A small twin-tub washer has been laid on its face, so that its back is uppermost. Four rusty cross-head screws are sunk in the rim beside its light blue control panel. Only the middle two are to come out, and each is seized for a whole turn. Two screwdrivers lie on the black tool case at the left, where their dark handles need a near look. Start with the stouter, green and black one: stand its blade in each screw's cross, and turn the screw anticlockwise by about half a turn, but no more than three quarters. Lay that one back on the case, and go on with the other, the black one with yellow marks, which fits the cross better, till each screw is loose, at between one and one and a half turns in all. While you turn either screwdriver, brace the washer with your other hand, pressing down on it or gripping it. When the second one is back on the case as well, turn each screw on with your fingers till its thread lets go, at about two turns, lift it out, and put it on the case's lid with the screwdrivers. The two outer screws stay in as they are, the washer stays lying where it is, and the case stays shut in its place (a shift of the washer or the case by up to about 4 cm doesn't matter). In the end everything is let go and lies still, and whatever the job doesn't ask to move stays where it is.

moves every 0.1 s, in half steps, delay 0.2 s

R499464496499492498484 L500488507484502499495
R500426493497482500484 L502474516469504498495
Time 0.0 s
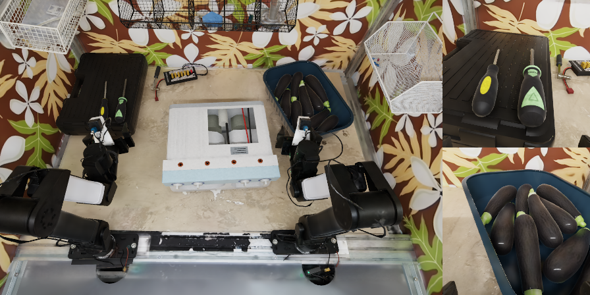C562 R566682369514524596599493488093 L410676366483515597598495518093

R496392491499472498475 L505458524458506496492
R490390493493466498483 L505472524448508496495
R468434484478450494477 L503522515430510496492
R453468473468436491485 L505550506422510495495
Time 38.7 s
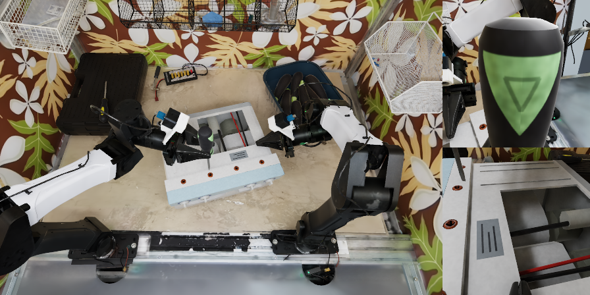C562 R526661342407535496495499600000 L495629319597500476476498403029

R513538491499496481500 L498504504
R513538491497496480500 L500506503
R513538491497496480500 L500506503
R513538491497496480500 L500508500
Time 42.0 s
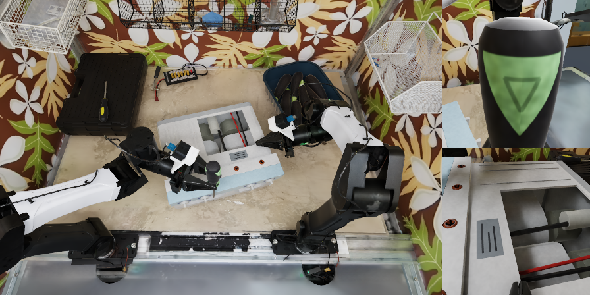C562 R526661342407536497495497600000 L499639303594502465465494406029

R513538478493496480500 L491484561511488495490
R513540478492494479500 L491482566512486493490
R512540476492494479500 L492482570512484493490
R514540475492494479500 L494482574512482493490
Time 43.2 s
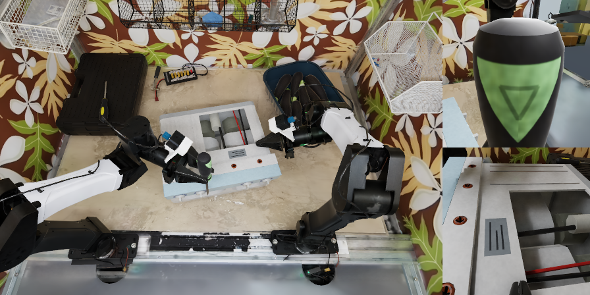C562 R526661341406534497496496600000 L494640307590501457457491410029

R513540478492494479500 L509480560514476492490
R513540478492494479500 L511480566514476492490
R513540478492494479500 L513478572514476492490
R513540478492494479500 L516476575516474491490
R513540478492494479500 L516474580517472490490
R513540478492494479500 L517474584519470489490
R513540478492494479500 L517472587522468489490
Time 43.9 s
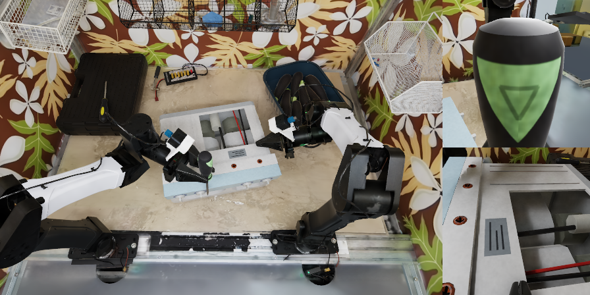C562 R526661341406534497496496600000 L494640307589501454455488412029

R513540478492494479500 L517470591523466488490
R513540478492494479500 L516470590525464487490
R513540478492494479500 L515472585527464485490
R513540478492494479500 L515472581527464485490
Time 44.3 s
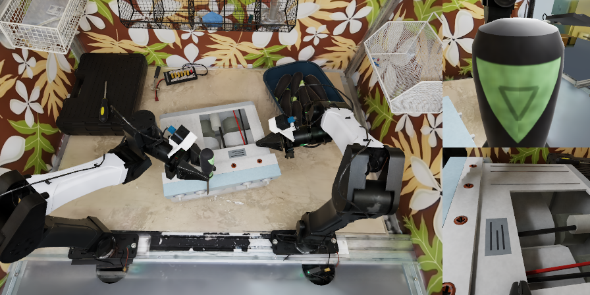C562 R526661341406534497496496600000 L495640308588502452453485413029

R513540478491494477500 L514474577527466485490
R513540478492494479500 L514474577527466485490
R513540478492494479500 L514474577527466485490
R513540478491494477500 L514474577527466485490
R513540478491494477500 L514472577527466485490
R513534478491494477500 L514474577527466485490
R513528478492494479500 L514472577527466485490
R512522476492494479500 L514472577527466485490
R512518476492494479500 L514474577527466485490
R512512476491494477500 L514474577527466485490
R511508477492494479500 L514472577527466485490
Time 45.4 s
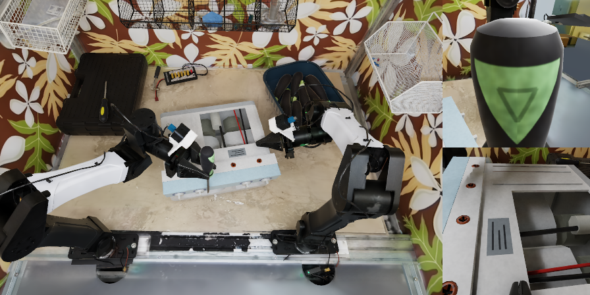C562 R526661341406534497496496600000 L495639309588502452453485413029

R510506480493494480500 L514474577527466485490
R509506481495496484500 L514474577527466485490
R507506482497496485500 L514474577527466485490
R507506482497496485500 L516474575525466487490
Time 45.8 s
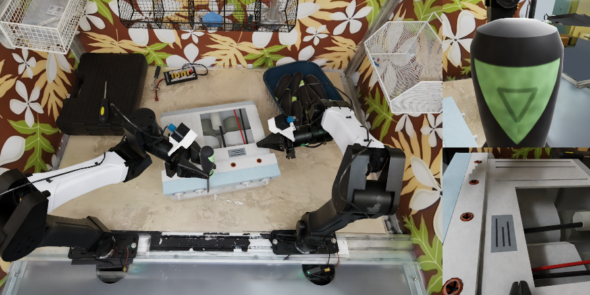C562 R527661340407538496495498600000 L495639309588502452453485413029

R507506485497496485500 L516474575525466487490
R507506485495496486500 L516474575527466485490
R507506485496496488500 L514474574527466485490
R507506485496496488500 L516474575527466485490
R507510485496496488500 L514472557527466485490
R507514485496496488500 L516472538527466485490
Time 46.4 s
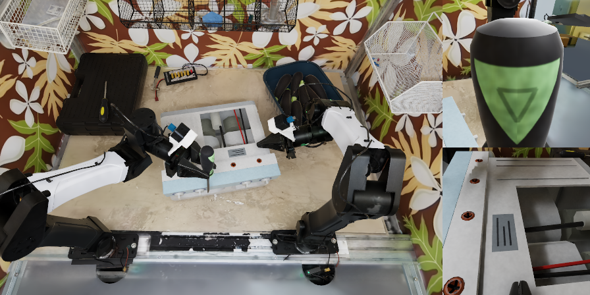C562 R527661340408538496495498600000 L495639309588502453453485413029

R507518485496498488500 L517470523527466485490
R507522485496496488500 L516472505525466487490
R507524482496496488500 L513474491519472489490
R508528484496496488500 L512478479512480493490
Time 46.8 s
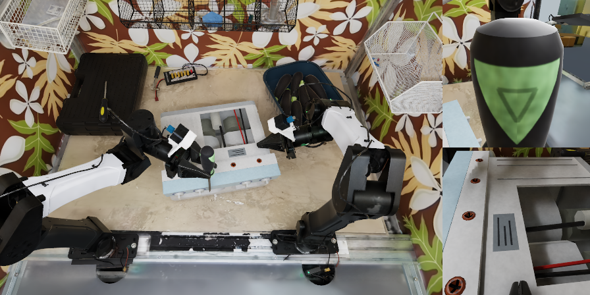C562 R527661340408539495494498600000 L496637309590501457458490410029

R507532482496498488500 L508464487506488498490
R507536482496496488500 L505450494503494500490
R508536484496496488500 L496452518
R509536486495496486500 L490456534
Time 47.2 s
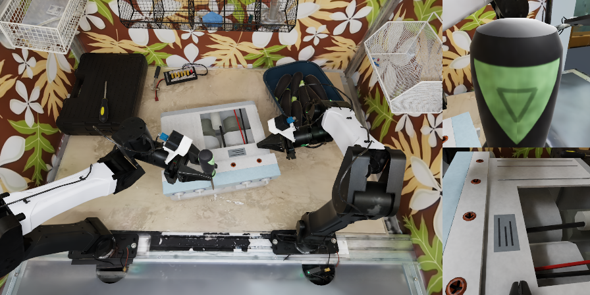C562 R527661340408538496495498600000 L496633306594500466466499406029

R509536486494496485500 L480474544
R509536486494496485500 L477490549
R511536487494496485500 L477500547496506505490
R509536486494496485500 L478500544497508502490
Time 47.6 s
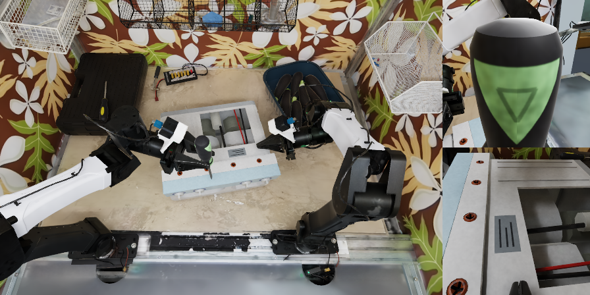C562 R527661340407537496495498600000 L494627313596500471471500404029

R509536486494496485500 L485498531500510500490
R511536487494496485500 L493500520502510499490
R511536487494496485500 L499496506502510499490
R509536486494496485500 L499488498502508499490
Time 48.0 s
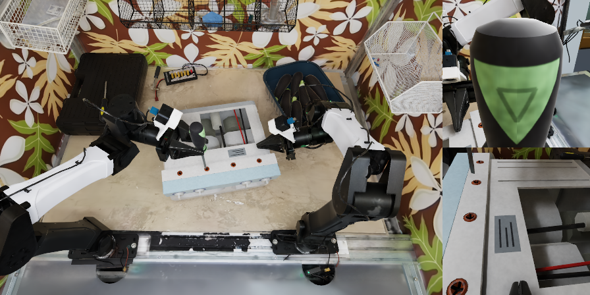C562 R527661340407537496495498600000 L491629321596501472472497404029

R509536486494496485500 L499484496502508499490
R511536487494496485500 L500486497502506499490
R509536486494496485500 L502486499502506499490
R509536486494496485500 L500486500
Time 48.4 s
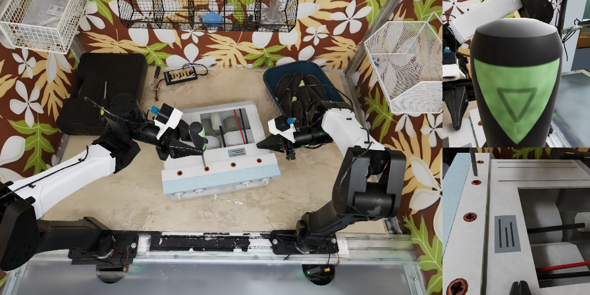C562 R527661340407537496495498600000 L491630321595501470470498405029

R509536486494496485500 L500490500
R509536486494496485500
R509536486494496485500
R511536487494496485500
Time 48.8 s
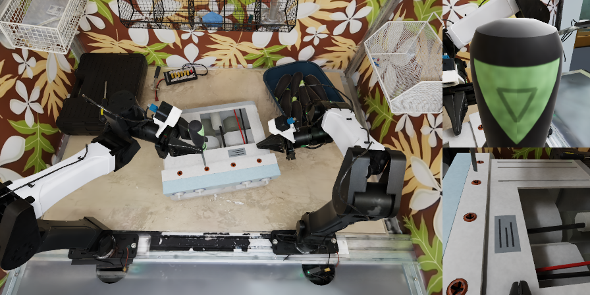C562 R527661340407537496495498600000 L491628321595500468468499405029

R509536486494496485500
R509536486494496485500
R511536487494496485500
R511536487494496485500 L504506502500508500490
R509536486494496485500 L507510502498516501490
R509536486494496485500 L504512502498514501490
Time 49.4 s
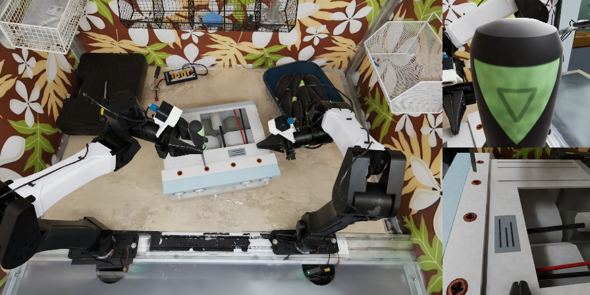C562 R527661340407537496495498600000 L491628321595500467467499405029

R509536486494496485500 L499510496500510500490
R509536486494496485500 L494506492503508498490
R511536487494496485500 L495508494503508498490
R509536486494496485500 L496516495500508500490
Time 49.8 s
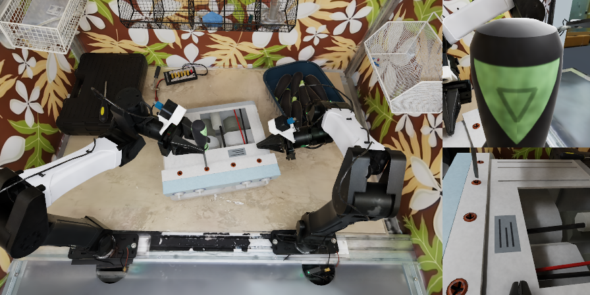C562 R527661340407537496495498600000 L492630322592500462462497408029

R509536486494496485500 L496522495498508501490
R509536486494496485500 L497524492498508501490
R509536486494496485500 L497528492498508501490
R509536486494496485500 L497530492498506501490
